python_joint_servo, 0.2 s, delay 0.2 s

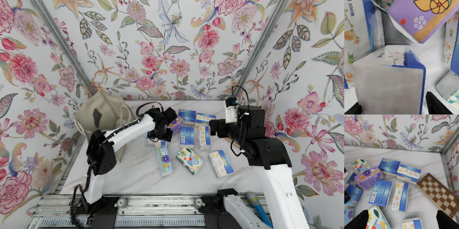R joints 5 55 75 -56 0 0, 273 -279 336, 80 8 -60, 9 -100 0, 94. L joints -46 123 110 -70 -5 -34, 320 -2 113, 15 -1 -99, -19 -98 -1, 76. Camera -59 -61 793, 64 0 -77, 0 -100 0
right.servo_j([0.094, 0.967, 1.304, -0.970, 0.003, -0.001])
right.gripper.move(0.094)
left.servo_j([-0.796, 2.139, 1.916, -1.224, -0.089, -0.600])
left.gripper.move(0.076)

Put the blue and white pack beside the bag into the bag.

right.gripper.move(0.095)
left.servo_j([-0.798, 2.117, 1.903, -1.220, -0.090, -0.601])
left.gripper.move(0.053)
